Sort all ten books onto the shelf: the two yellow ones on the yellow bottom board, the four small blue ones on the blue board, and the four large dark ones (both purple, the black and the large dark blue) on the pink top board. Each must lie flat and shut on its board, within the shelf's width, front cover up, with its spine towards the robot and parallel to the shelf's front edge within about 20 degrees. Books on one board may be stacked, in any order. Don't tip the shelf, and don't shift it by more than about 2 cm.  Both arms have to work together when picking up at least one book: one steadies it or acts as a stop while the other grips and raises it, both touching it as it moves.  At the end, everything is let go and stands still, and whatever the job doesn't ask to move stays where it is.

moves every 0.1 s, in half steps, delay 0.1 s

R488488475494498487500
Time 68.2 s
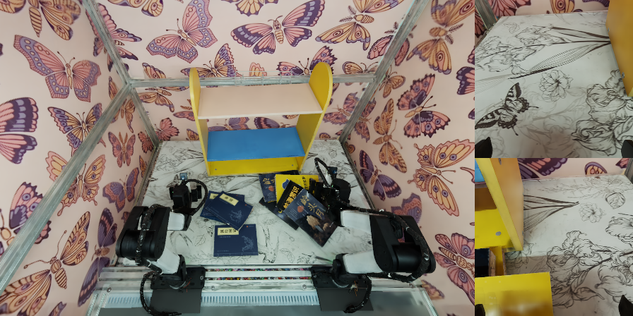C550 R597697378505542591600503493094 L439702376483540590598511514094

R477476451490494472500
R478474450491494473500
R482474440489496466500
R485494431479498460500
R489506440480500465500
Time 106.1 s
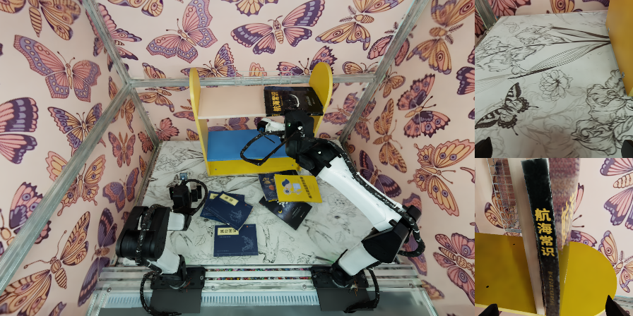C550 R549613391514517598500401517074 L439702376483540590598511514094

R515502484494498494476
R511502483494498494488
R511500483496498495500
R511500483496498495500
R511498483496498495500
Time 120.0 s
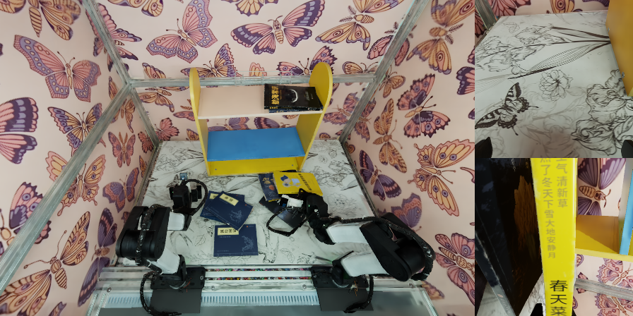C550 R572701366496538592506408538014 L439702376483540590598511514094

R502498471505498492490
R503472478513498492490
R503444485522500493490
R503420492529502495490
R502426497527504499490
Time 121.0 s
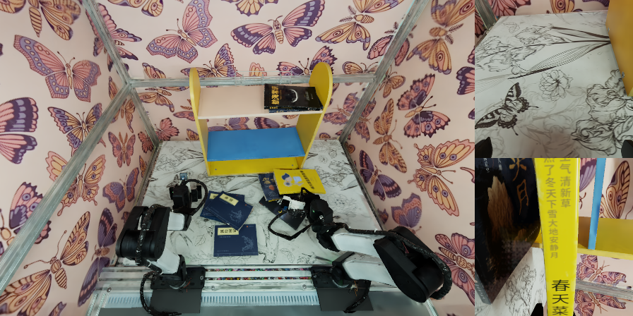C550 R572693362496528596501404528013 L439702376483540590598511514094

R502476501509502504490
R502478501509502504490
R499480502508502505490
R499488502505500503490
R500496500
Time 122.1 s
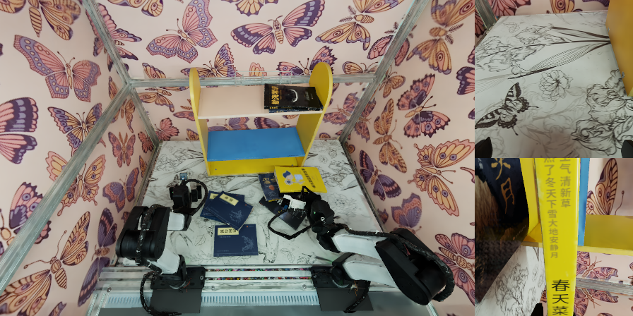C550 R572690362497523597503403523013 L439702376483540590598511514094

R418476509498498499490
R438478514
R447488515495510497490
R446500513492512495490
R427504512490510493490
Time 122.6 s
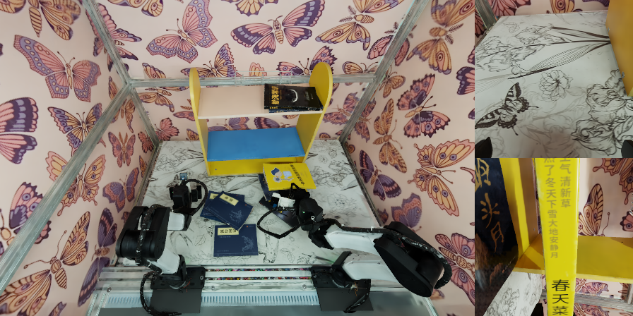C550 R557684363492520598502402520013 L439702376483540590598511514094

R446504510492508495490
R447504511493510496490
R444512509493510493490
R424516510493508493490
R441514509493506493490
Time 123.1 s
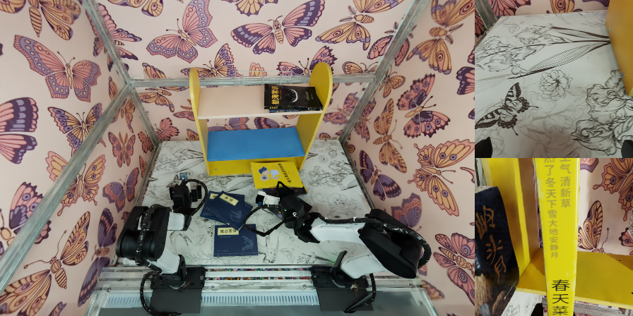C550 R542683364492522597501402522013 L439702376483540590598511514094

R446516510494508494490
R443522511494510491490
R425528508494508491490
R441526507494506491490
R446530506494508491490
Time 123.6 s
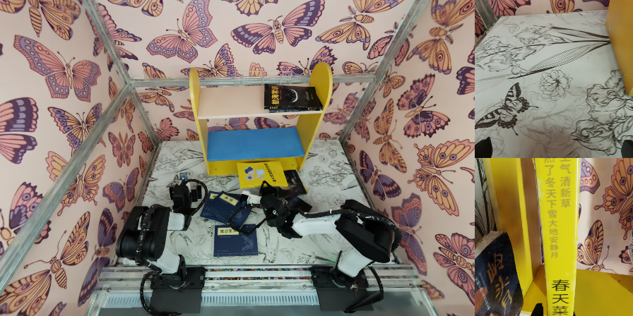C550 R527685366491523597500403523013 L439702376483540590598511514094

R445536507494510491490
R430544509494508491490
R446540503495506490490
R455540521495506490490
R462540540495508490490
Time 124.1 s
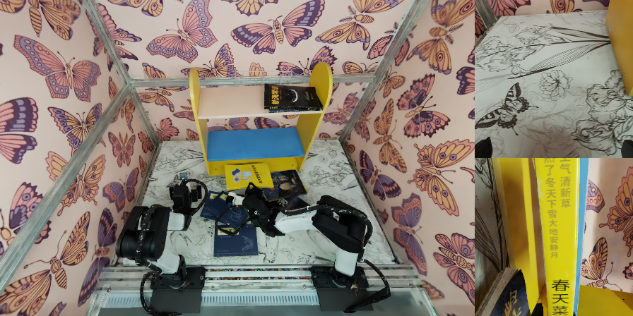C550 R513689367490524597499403524013 L439702376483540590598511514094

R463538545497508491490
R478536560495508490490
R497532577495508490490
R502528592495506490490
R502526573495502490490
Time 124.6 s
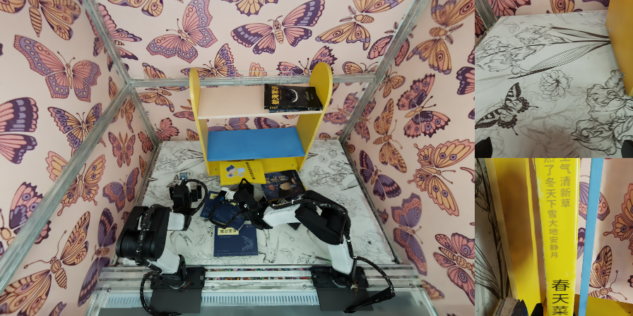C550 R507693377493524597501403524013 L439702376483540590598511514094

R496530569493498488490
R489530572495496490490
R485528586495496490490
R491528568494498491490
R496530572494498491490
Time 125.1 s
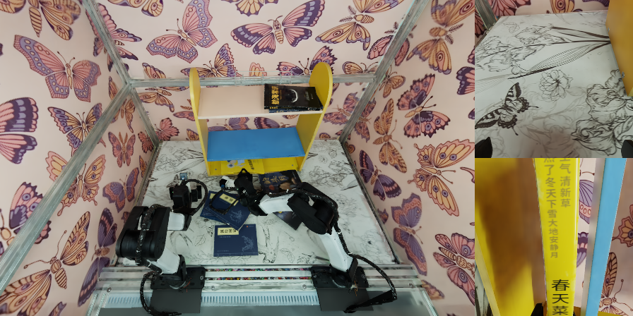C550 R506695393494523597501403523013 L439702376483540590598511514094

R495536573492498490490
R488540581492496490490
R494554582492498487490
R496566579492498487490
R497572560490498489490
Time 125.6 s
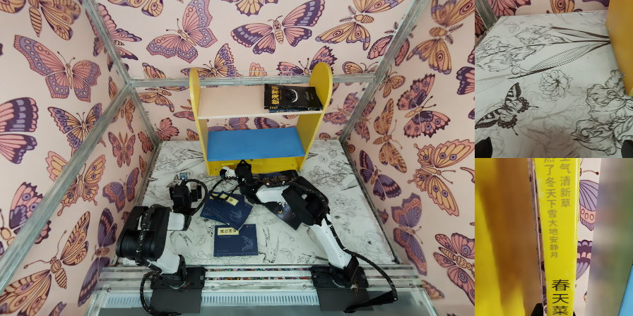C550 R506697408494523597501403523013 L439702376483540590598511514094

R495576540490496489490
R496566524480496490514
R494554517474498492511
R496540517461498494521
R501546513448500492512
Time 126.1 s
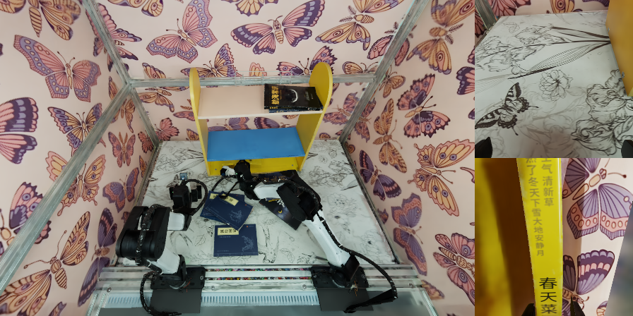C550 R504705415494528596499404528026 L439702376483540590598511514094

R509558504450500489508
R515564495458500487500
R522558467469500489500
R523554439476498489500
R526548419479500489500
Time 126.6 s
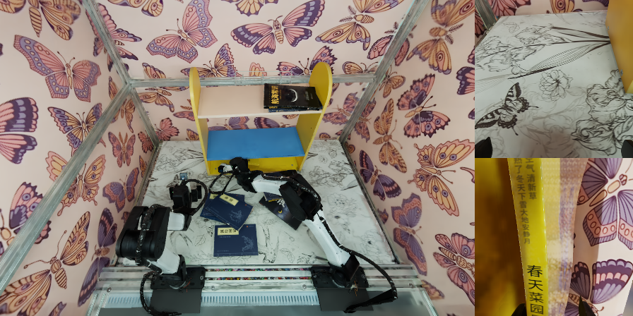C550 R503708414494542590499409542036 L439702376483540590598511514094

R520520437486500493500
R508496443491502496500
R507496445493502496500
R513502444493504493500
R514502449493504493500
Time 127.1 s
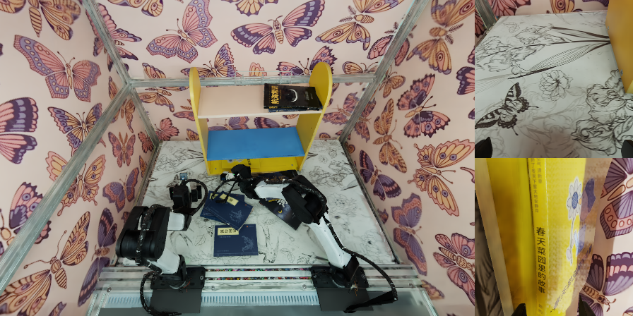C550 R505710404493547588498411546036 L439702376483540590598511514094

R513500458493504493500
R516502465493504493500
R516504468493504493500
R516506468494504491500
R516506468494504491500
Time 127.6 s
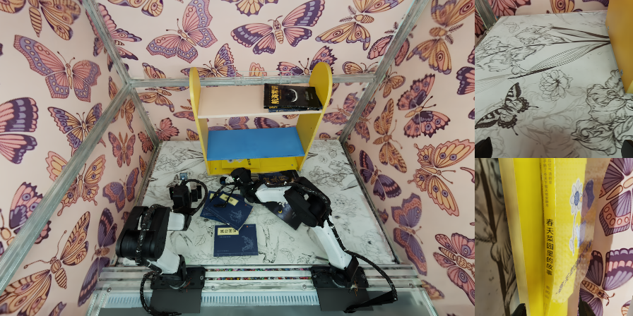C550 R505709399493547588498412547036 L439702376483540590598511514094

R515506467494504491500
R513506473494504491500
R513506480494504491500
R515508484494504491500
R517510485492504490500
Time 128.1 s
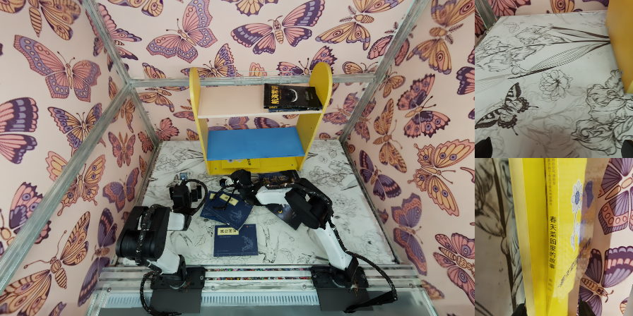C550 R505708396493546588498411546036 L439702376483540590598511514094

R516510487491504492500
R516510487491504492500
R516512487492504490500
R513516487492502490500
R510520488492500490500
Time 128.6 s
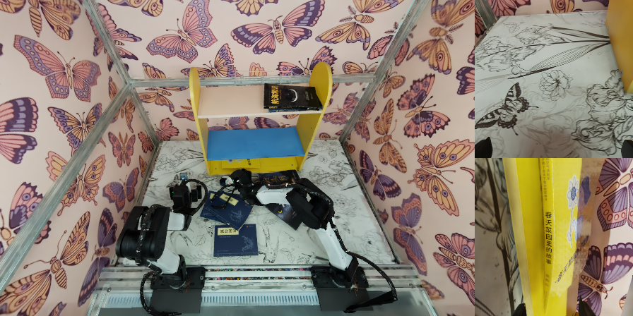C550 R506707395494546588499411546036 L439702376483540590598511514094

R508518491493500493500
R505512496
R501504498
hold
hold
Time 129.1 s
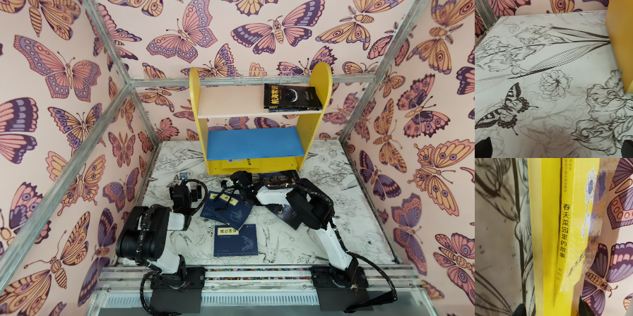C550 R508709394496550587495413550036 L439702376483540590598511514094

hold
R498498503
hold
hold
R499498502
R497498501
R497498501
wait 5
R532472492500496500506
R565446481497494501506
R584434474496492499508
R583428483496492502505
R578448486496490499500
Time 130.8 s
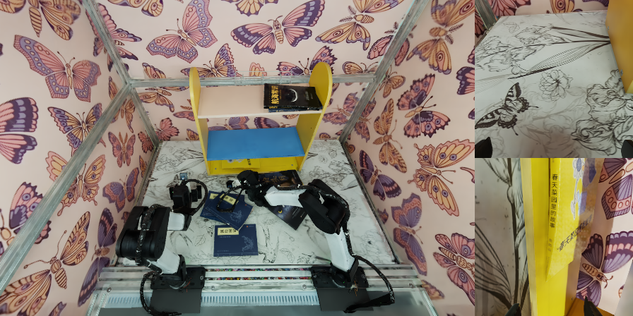C550 R514703390495550586495414550043 L439702376483540590598511514094

R579482478490488493506
R581500471487486491506
R579502470487486491500
R582502470487486491505
R582506470487484491505
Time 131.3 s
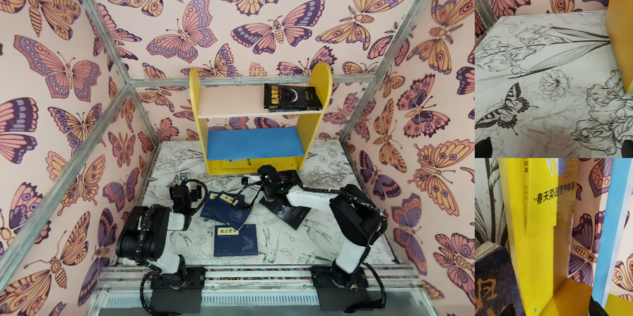C550 R532691386491550586496414550052 L439702376483540590598511514094

R577516469487484491500
R554524476487486491500
R541530477487486491500
R533532479487486494500
R539534477487488494500
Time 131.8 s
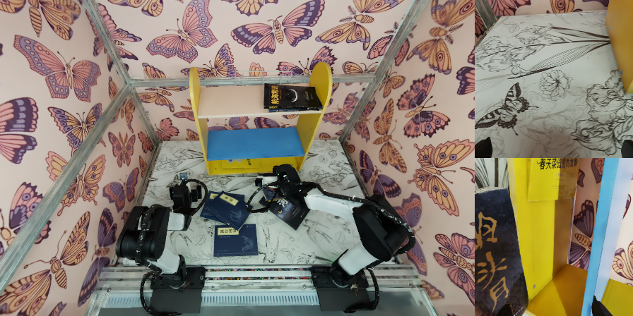C550 R545689382488553584493415552055 L439702376483540590598511514094

R535530482490490493500
R527526484490490493500
R521526485492490495500
R523526486492492495500
R523526486492492495500
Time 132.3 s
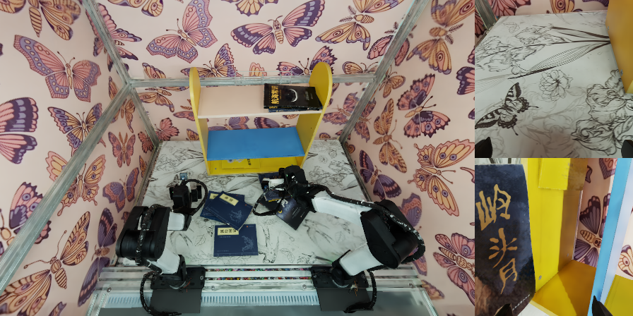C550 R550690381486555583492416554055 L439702376483540590598511514094

R522524488491492496500
R519522489492492497500
R514524490492494497500
R508526488492494495500
R505524492492494495500
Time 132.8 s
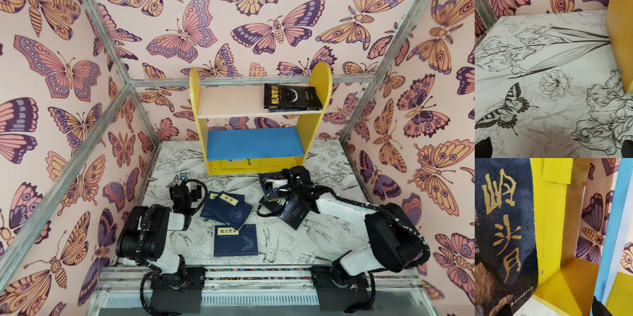C550 R554690380485555582491417555055 L439702376483540590598511514094

R505524492493494496500
R505524492493496496500
R505524492493496496500
R505518496495496497500
R504514498
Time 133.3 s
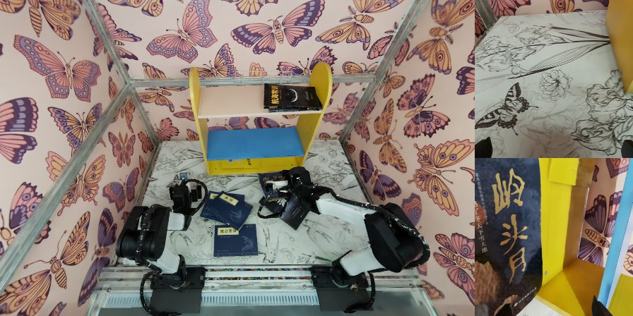C550 R554691379484556581489417555055 L439702376483540590598511514094

R502510497
R499510497
R499506497
R500506500
R500506500
R500504500
R500504500
R500504500
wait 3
R499524497
R499540497
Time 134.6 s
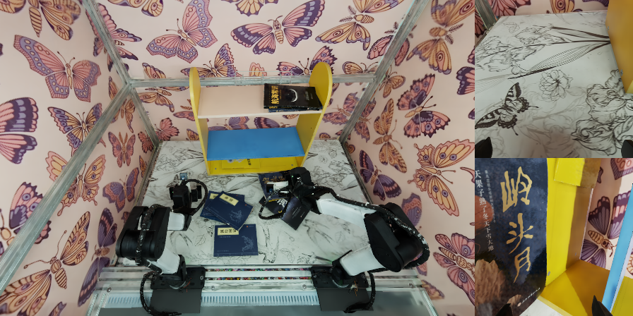C550 R554693378484558580488418557055 L439702376483540590598511514094

R499538497
R498528503
R492510512508500505500
R491504513510500507500
R492504512510500507500
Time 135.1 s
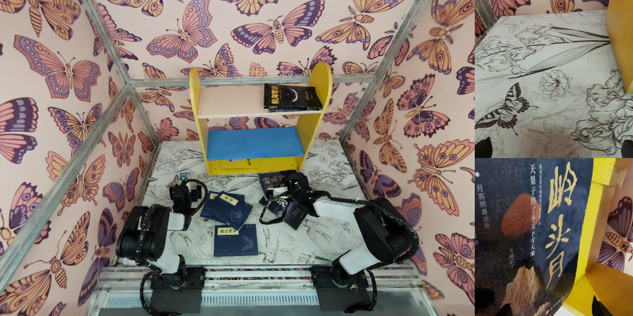C550 R555703376485562577486421560055 L439702376483540590598511514094

R493502510508500505500
R493502510508500505500
R493506507507500504500
R494510506505500503500
R496516502
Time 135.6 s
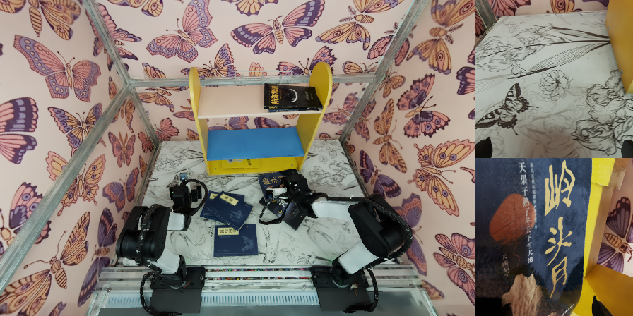C550 R555705378484559579487419558055 L439702376483540590598511514094

R498516499
R501518496
R502518494
R502518494
R503518492
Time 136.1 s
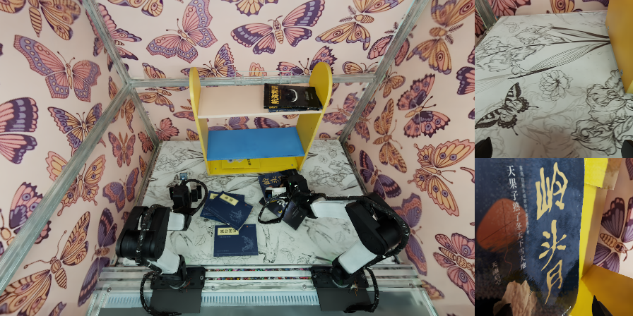C550 R554704379483556581489417555055 L439702376483540590598511514094

R501518491
R501518491
R503518492
R503516492
R504516491495500497500
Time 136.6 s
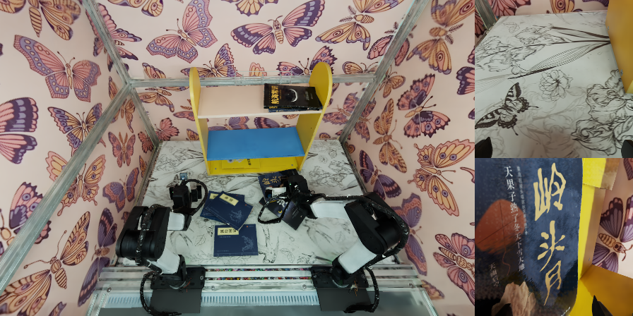C550 R554704379483556581489417555055 L439702376483540590598511514094

R504516491495500497500
R506522487495500497500
R508528481493500496500
R509528475493500496500
R511530469491500496500
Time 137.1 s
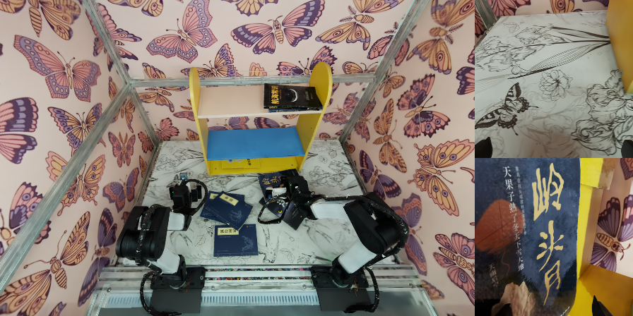C550 R554704379482554583490416553055 L439702376483540590598511514094

R512530460489500495500
R513530454487500494500
R514530449486500493500
R514532449484500492500
R513532451484500492500
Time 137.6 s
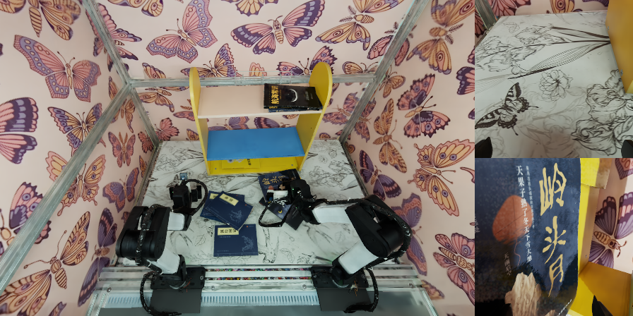C550 R555704376482551584491414551055 L439702376483540590598511514094

R513532454484502492500
R512530460484500492500
R510530466484500492500
R509522472486500493500
R510514473486500493500
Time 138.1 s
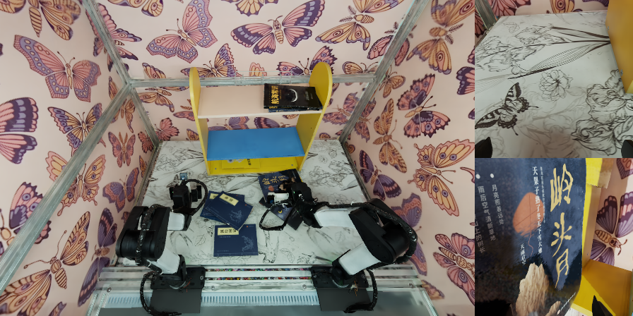C550 R556704373482552584491414551055 L439702376483540590598511514094

R509498475486500493500
R508482477487500494500
R507470467489500495500
R506458458492500497500
R506452447
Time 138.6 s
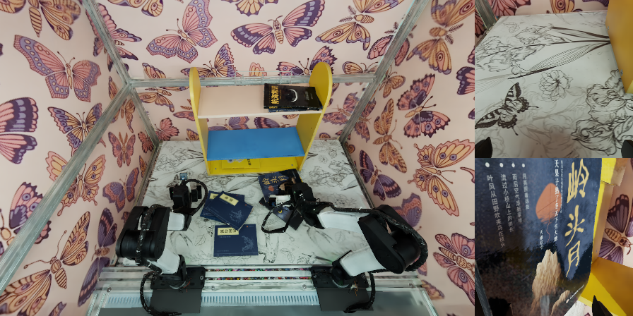C550 R557704368484559579487419557055 L439702376483540590598511514094

R508448448505502503500
R512452453508504505500
R508458474509506504500
R506458483511506505500
R503456488513506506500
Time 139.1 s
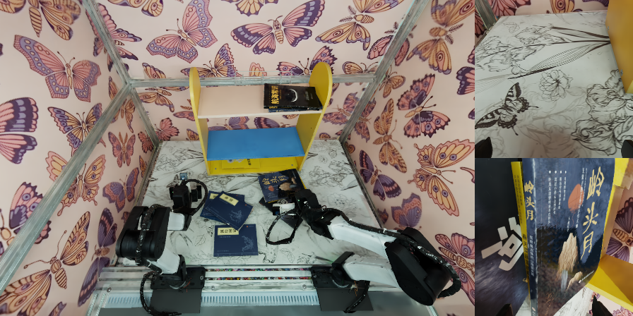C550 R559702357484563576484422561055 L439702376483540590598511514094

R503452488513506509500
R501450491515506510500
R501450496515506510500
R501454496513506509500
R501454496513506509500
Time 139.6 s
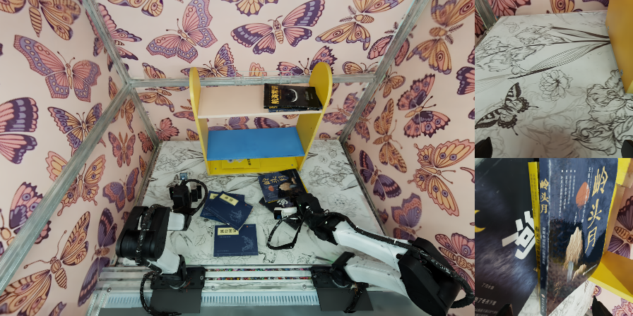C550 R560701352484563576484423561055 L439702376483540590598511514094

R501454496513506509500
R500456500513506509500
R498458506513506509500
R498460511513504509500
R494458513515504510500
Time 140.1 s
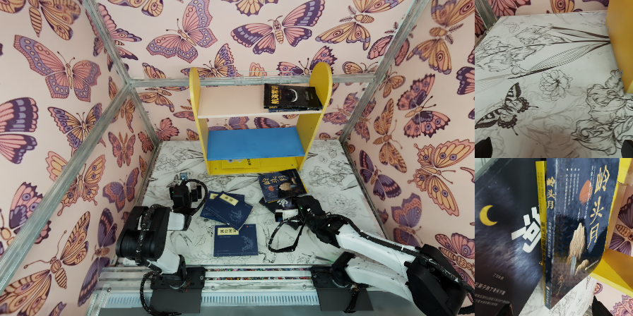C550 R561701349485564576484423562055 L439702376483540590598511514094

R493456514515504510500
R493456514517504511500
R493460514515504510500
R494466513512502508500
R492476512508502505500
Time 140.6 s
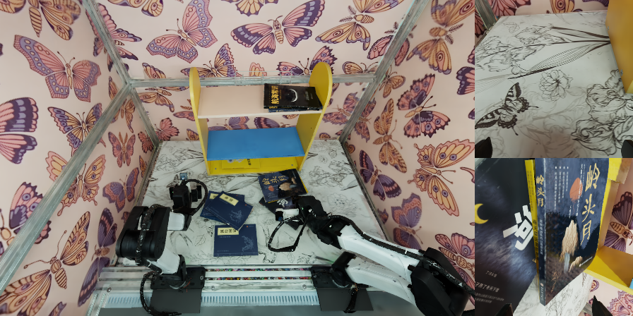C550 R561698350485561578486421559055 L439702376483540590598511514094

R493482510507500504500
R495484508505500503500
R496486507
R497490505
R498492503
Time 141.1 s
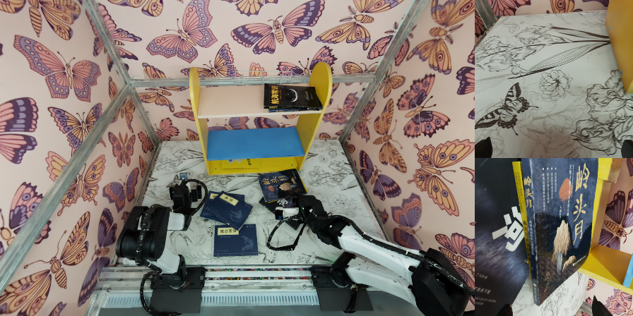C550 R561696351485559580488419557055 L439702376483540590598511514094

R499496502
hold
hold
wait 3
L530500505500512500482
L561500509500524500482
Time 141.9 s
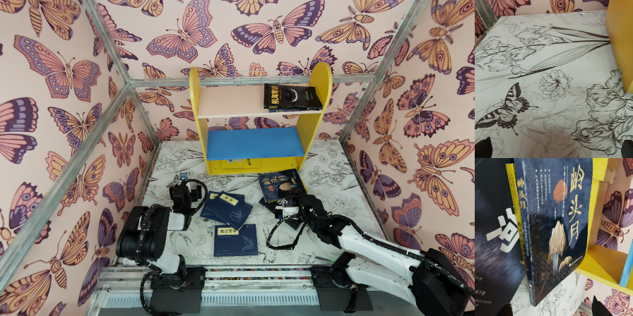C550 R560695351484558580488418557055 L439702376483540590598511513090

L576500511500530500491
L586500515501536503482
L590496520501538503482
L586492522503536502490
L591490521504538501481
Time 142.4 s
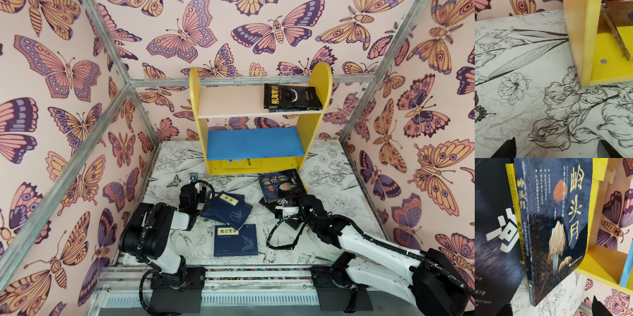C550 R560695351484558580488418557055 L453703377500542591599511495060

L592494520503540502482
L587494516503538502491
L591490519504538501482
L593490518504540501482
L589492517504538501490
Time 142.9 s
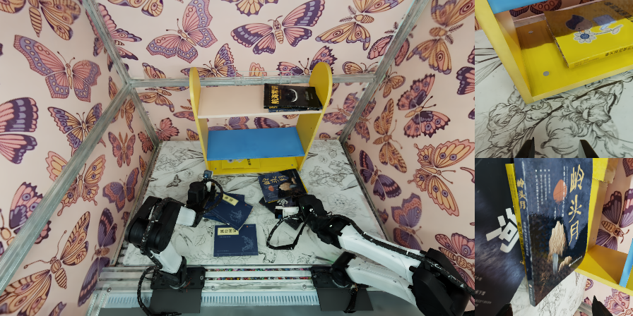C550 R560695351484558580488418557055 L469703380520541589596512473029

L593494515503540502484
L597496513503540502484
L591498511502538501493
L592502510501540503492
L593504508499542502493
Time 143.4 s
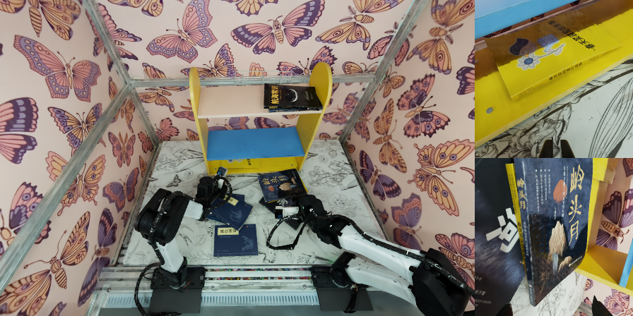C550 R560695351484558580488418557055 L486702383540539583587513452004

L588504507499540502500
L595506505499542502500
L596508503498542503500
L590508501498540503500
L587514509498536503500
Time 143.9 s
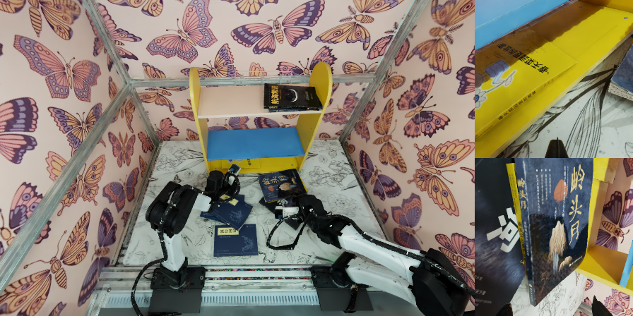C550 R560695351484558580488419557055 L502701386557539572574514434000

L587520516498532503500
L563522513498524503500
L554526516496516502500
L543526521496510502500
L539524528497506501500
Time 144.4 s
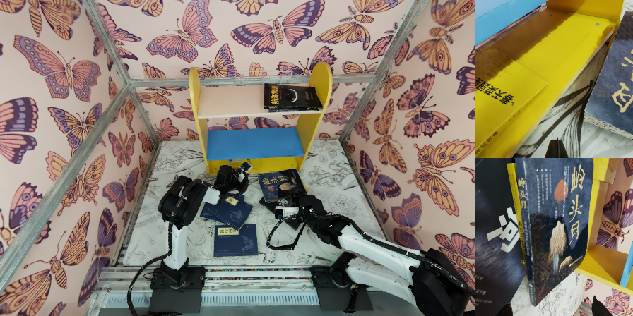C550 R560695351484558580488419557055 L515704390566539564564514424000

L537524524497506501500
L531522518
L528520519
L526516515
L520514510
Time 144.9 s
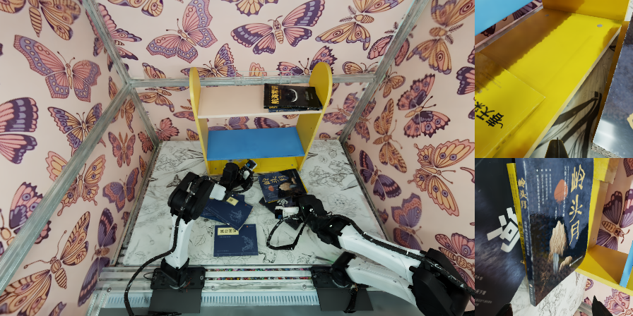C550 R560695351484558580488419557055 L521707395568539562562515423000

L516514508
L516514508
L517516511
L518516512
L517516511
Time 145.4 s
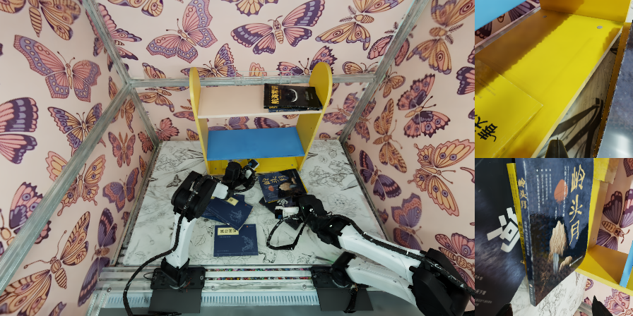C550 R560695351484558580488419557055 L523708397568539562562515423000

L512514508
L507510504
L506510502
L506508502
L503508502
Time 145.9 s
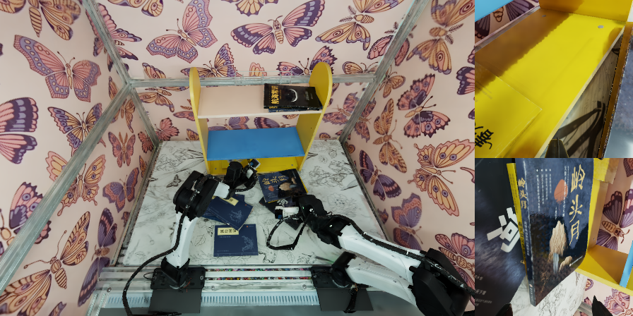C550 R560695351484558580488419557055 L524709398568539562561515423000

L503506499
hold
hold
hold
hold
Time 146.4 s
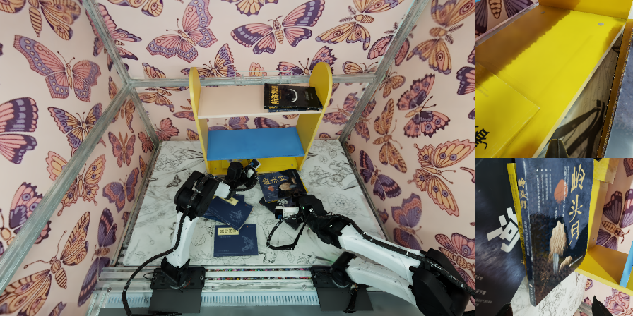C550 R560695351484558580488419557055 L525710398568540561562514422000

L506502502
L509506504
L513506502
L513508499
L513502492
L513498484
L511496479
